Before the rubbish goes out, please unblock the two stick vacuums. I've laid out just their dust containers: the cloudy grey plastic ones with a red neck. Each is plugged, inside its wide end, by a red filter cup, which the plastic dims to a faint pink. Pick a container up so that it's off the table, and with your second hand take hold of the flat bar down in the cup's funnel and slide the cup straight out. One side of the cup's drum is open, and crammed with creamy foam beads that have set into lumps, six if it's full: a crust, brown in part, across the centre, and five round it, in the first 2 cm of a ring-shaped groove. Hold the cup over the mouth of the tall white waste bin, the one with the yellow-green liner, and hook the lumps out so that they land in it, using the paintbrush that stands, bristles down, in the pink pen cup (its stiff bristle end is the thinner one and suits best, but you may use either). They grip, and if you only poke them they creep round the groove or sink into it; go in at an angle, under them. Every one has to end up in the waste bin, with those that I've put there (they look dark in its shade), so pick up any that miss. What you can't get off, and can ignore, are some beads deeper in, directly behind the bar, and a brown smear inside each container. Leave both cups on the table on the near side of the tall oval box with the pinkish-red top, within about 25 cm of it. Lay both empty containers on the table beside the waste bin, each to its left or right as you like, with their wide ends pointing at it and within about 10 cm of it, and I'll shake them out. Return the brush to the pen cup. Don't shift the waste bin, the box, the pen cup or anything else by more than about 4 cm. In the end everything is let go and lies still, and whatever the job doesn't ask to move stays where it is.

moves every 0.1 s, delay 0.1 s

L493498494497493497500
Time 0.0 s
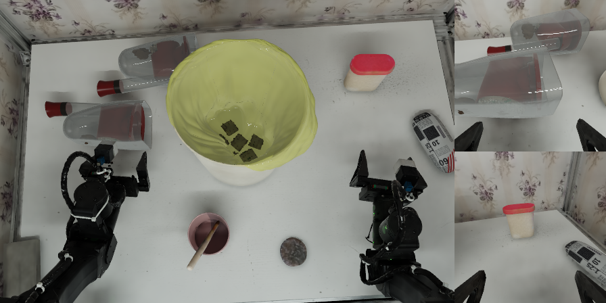C575 R576723308514517598599504485096 L430731315508543590600499492096

L485496489494486494500
L480488487493480491500
L478482488493477489500
L479482494492476489500
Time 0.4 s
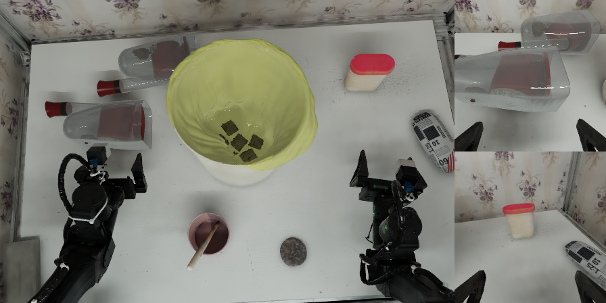C575 R576723308514517598599504485096 L427729312501546589600494503096

L479482500491476488500
L480483506490476488500
L480485508489475488500
L481486512489475489500
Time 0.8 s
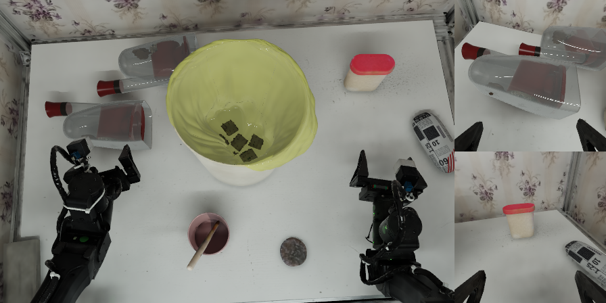C575 R576723308514517598599504485096 L422721313488552585596483524096

L482491514487475489500
L482497514485476489500
L482499513485476489500
L483501511485476490500
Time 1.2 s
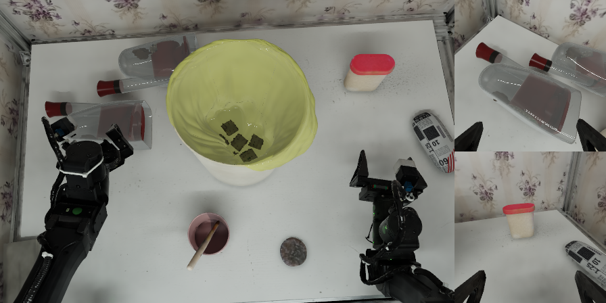C575 R576723308514517598599504485096 L418715321478561576586475544096

L482503509485475490500
L481505506485474490500
L480506504485474490500
L481506501485474490500
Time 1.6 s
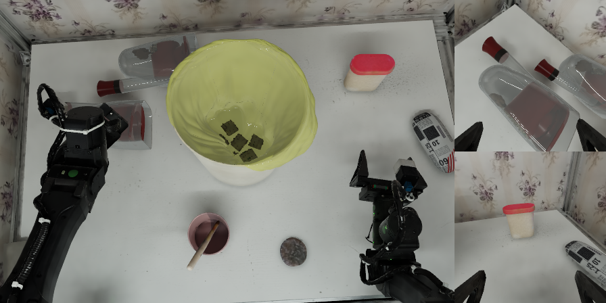C575 R576723308514517598599504485096 L416714328472572564572472563096

L482507499485475490500
L484506497484475490500
L485506495484475490500
L487506494483475490500
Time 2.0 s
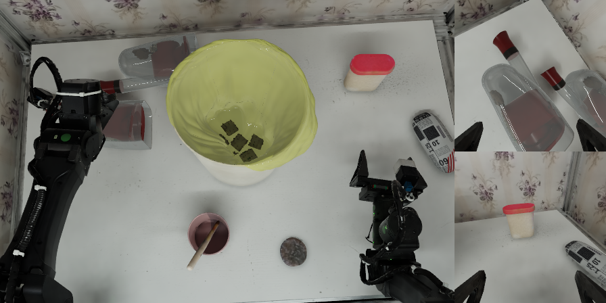C575 R576723308514517598599504485096 L412713333469581549553472580096

L489506492483476490500
L490507489483476489500
L491508486482476489500
L491510483483476488500
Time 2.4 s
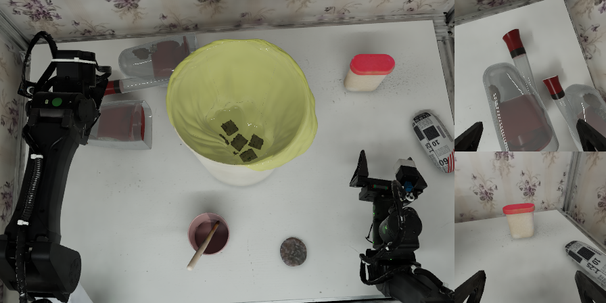C575 R576723308514517598599504485096 L410712337469588535531475591096

L492511482483475488500
L491517481485480491500
L492519483488486494500
L492520483490491496500
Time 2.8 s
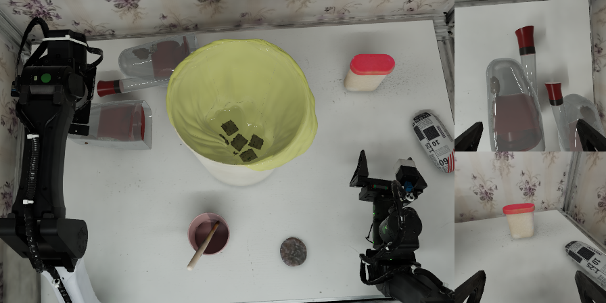C575 R576723308514517598599504485096 L408713338473593523510479597096

L493517488493493497500
L493517492494494498500
L493517494494495499500
L493518496495495499500
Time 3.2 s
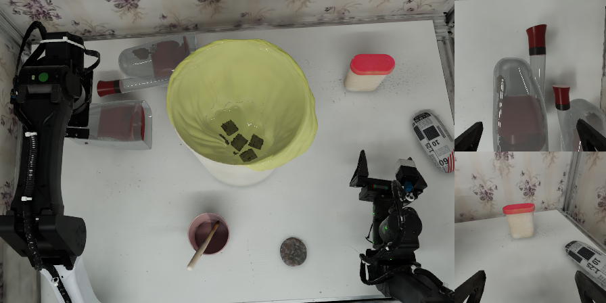C575 R576723308514517598599504485096 L407715336475595519504481598096

L493518497495496499500
L493516496495496499500
L494514495495497499500
L495512494495497500500
